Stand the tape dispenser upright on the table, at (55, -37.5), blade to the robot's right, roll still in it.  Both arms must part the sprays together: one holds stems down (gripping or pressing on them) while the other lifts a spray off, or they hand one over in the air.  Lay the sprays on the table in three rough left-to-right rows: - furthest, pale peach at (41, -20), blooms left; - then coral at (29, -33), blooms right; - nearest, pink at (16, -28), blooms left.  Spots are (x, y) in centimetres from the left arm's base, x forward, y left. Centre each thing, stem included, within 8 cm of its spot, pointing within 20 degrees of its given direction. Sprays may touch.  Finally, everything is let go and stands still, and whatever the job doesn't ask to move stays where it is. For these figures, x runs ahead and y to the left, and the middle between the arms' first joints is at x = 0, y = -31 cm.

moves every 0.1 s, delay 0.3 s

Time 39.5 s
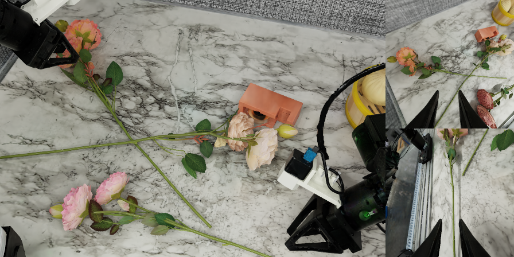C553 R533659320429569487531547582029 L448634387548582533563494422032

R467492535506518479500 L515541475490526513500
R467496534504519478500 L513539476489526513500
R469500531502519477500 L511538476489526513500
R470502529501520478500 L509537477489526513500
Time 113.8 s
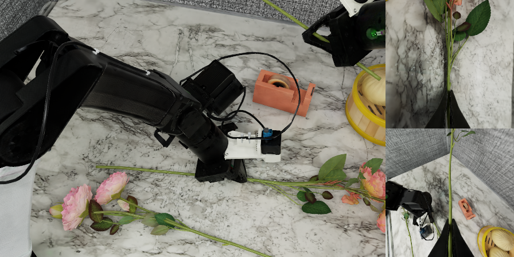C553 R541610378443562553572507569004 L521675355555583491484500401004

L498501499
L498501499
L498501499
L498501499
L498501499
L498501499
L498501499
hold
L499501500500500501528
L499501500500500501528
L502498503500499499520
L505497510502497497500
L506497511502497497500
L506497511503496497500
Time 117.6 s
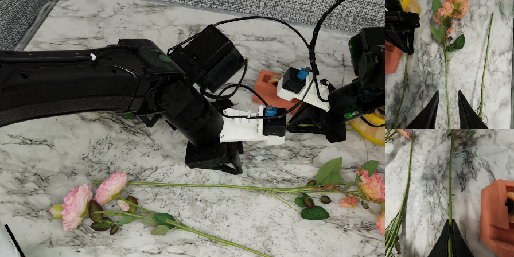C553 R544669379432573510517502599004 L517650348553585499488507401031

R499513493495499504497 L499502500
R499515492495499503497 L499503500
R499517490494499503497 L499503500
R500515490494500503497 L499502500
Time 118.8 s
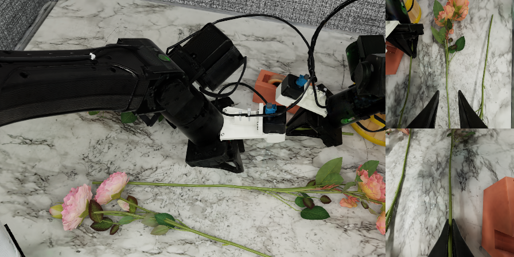C553 R544672380430570511516500599004 L517649349554584499488507401031

R500503494497499499497 L499502499
R501503496 L499502500
R501503497 L499502500
R501502499 L499502500
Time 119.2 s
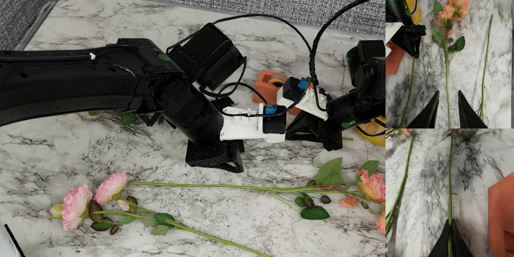C553 R544674378428569509516504599004 L517649349554584499488507401031

R501502501 L499502499
R501502501 L499502500
R502502501 L499502499
R502501501
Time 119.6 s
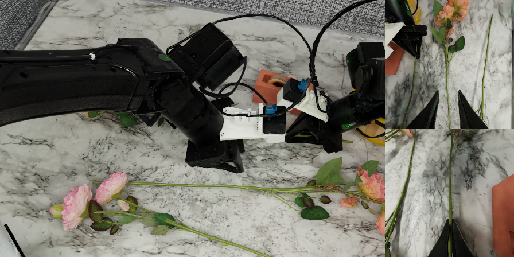C553 R543674377428569507515506599004 L517650349554584499488507401031

R502501501
R501501501
R501501501
hold
R501500501500501499528
R501500501500501499528
R499498502500501501518
R496494504501501503500
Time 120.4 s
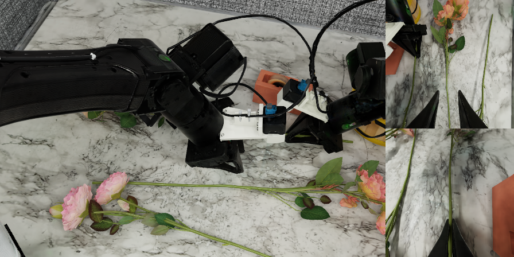C553 R544675377430571507515505599011 L517650349554584499488507401031

R497494504502501503500
R497494504502500503500
R498488504502500503500
R499481503501500503500
R500472503
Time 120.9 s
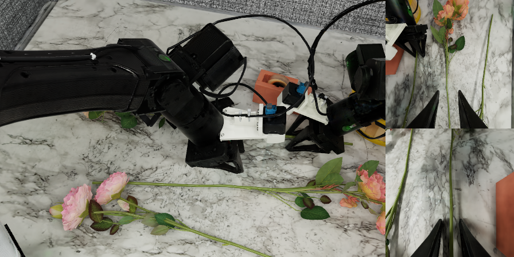C553 R545676377431572507515506599030 L517650349554584499488506401031

R502465503
R502458502503499502500
R502451501505498501500
R504446501504500501500
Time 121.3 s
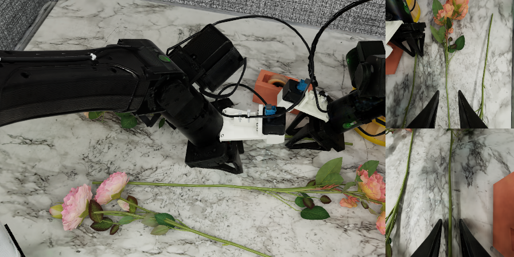C553 R545673377431572506515507599030 L517650348553585499488506401031

R507442503503501502500
R511440500503502502500
R514441495502501502500
R510453492
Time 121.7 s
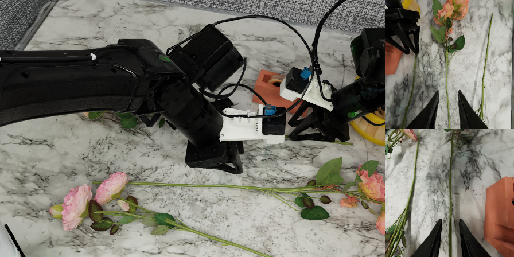C553 R545664378431572506515507599030 L517650348553585499488506401031

R504464494502500502500
R500474494502499502500
R499479496503499502500
R499479498504499502500
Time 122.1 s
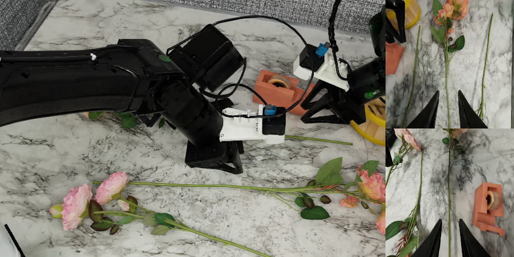C553 R549654378431572507517507598030 L517650348553585499488506401031

R499479499505499502500
R499481500504499502500
R499486500503500501500
R500493500
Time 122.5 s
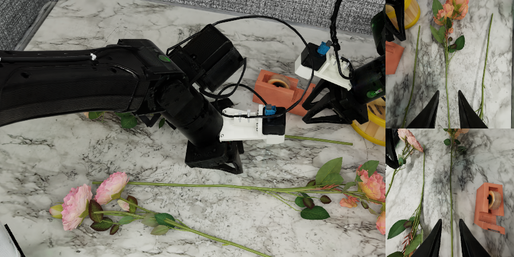C553 R549653377431572506517508598030 L517650348553585499488506401031

hold
R501502500
R501502500
R501502500
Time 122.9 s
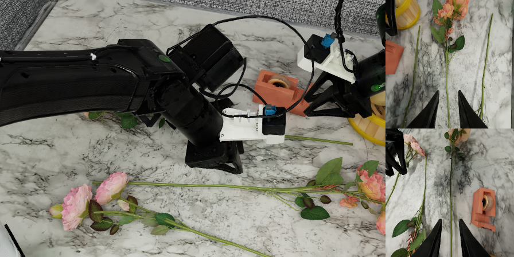C553 R548649377430571508516505599030 L517650348553585499488506401031

R501502500
R501502500
R501502500
R500502500
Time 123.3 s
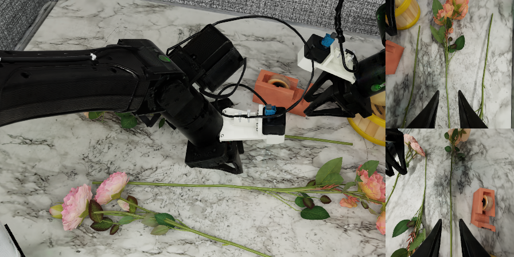C553 R548649377430571508516505599030 L517650348553585499488506401031

R500502500
R500502500
R500502500
R500502500
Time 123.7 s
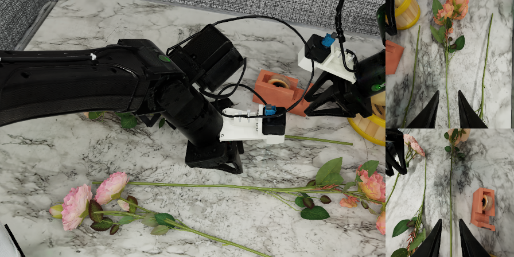C553 R549649377430571508516505599030 L517650348553585499488506401031

R500502500
R500502500
R500502500
R500502500
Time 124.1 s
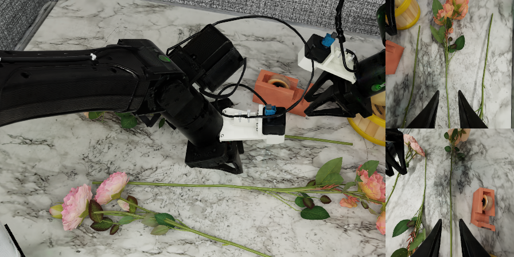C553 R549649377430571508516505599030 L517650348553585499488506401031

R500502500
R500502500
R500502500
done
